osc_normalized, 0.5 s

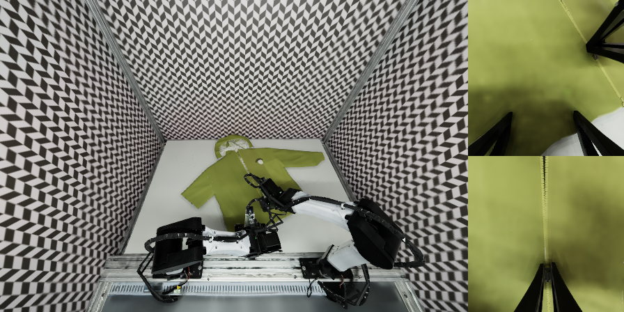R 273 -88 31, 37 13 -92, 35 -94 1, 10. L 160 0 27, 63 -3 -78, 2 -100 6, 85. Camera -41 65 797, 63 1 -78, 0 -100 -1

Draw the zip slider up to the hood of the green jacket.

[0.302, 0.123, 0.001, -0.001, -0.012, 0.000, 1.00, 0.001, 0.000, -0.001, 0.000, 0.000, 0.000, -0.81]
